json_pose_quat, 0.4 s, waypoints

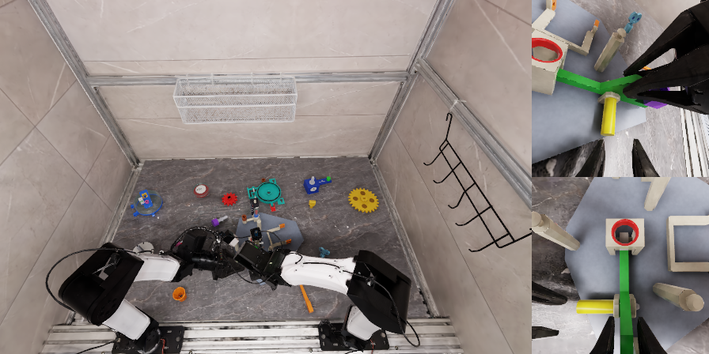R 216 -32 60, 49 14 -86, 29 -96 1, 21. L 206 42 48, 1 -89 -45, -81 -27 52, 23. Camera -104 -50 896, 64 0 -77, -2 -100 -1
{"right": {"position": [0.216, -0.032, 0.060], "rotation": [0.036, -0.954, -0.140, -0.262], "gripper": 0.021}, "left": {"position": [0.206, 0.042, 0.048], "rotation": [0.466, 0.760, -0.383, 0.243], "gripper": 0.023}}

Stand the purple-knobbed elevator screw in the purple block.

{"right": {"position": [0.211, -0.034, 0.068], "rotation": [0.035, -0.954, -0.140, -0.262], "gripper": 0.022}, "left": {"position": [0.227, 0.107, 0.076], "rotation": [0.379, 0.768, -0.417, 0.305], "gripper": 0.024}}
